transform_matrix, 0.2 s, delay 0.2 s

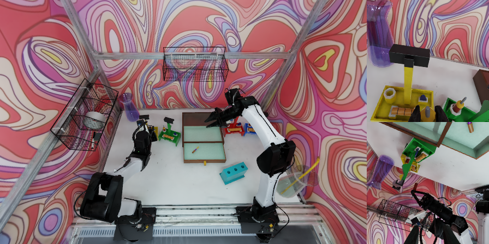R 383 -69 261, 5 76 -65, -93 -20 -31, 26. L 416 265 182, 96 8 -25, 13 -98 17, 13. Camera -122 58 885, 64 0 -77, -1 -100 -1
right matrix: 0.362 -0.931 0.049 0.383 -0.616 -0.199 0.762 -0.069 -0.700 -0.306 -0.645 0.261; gripper: 0.026
left matrix: 0.234 0.126 0.964 0.416 0.196 -0.977 0.080 0.265 0.952 0.170 -0.254 0.182; gripper: 0.013

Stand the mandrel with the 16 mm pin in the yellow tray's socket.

right matrix: 0.363 -0.930 0.049 0.383 -0.615 -0.200 0.763 -0.069 -0.700 -0.307 -0.645 0.261
left matrix: 0.323 0.079 0.943 0.436 0.055 -0.996 0.065 0.314 0.945 0.031 -0.326 0.166; gripper: 0.008
